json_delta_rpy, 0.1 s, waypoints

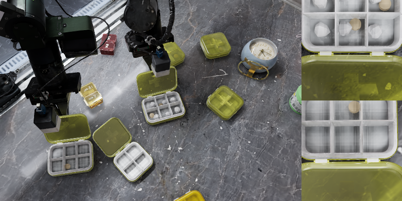R 184 -180 45, 34 -30 -89, -65 -76 1, 5. L 249 47 45, 37 -21 -90, -52 -85 -1, 3. Camera 484 -221 569, -31 34 -89, 74 67 0

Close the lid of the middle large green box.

{"right": {"position": {"x": 27.2, "y": -16.8, "z": 28.2}, "rotation": {"roll": 0.7, "pitch": -0.5, "yaw": 0.9}}, "left": {"position": {"x": 32.8, "y": -22.7, "z": 30.0}, "rotation": {"roll": -1.5, "pitch": -0.6, "yaw": -0.5}, "grip": 0.03}}
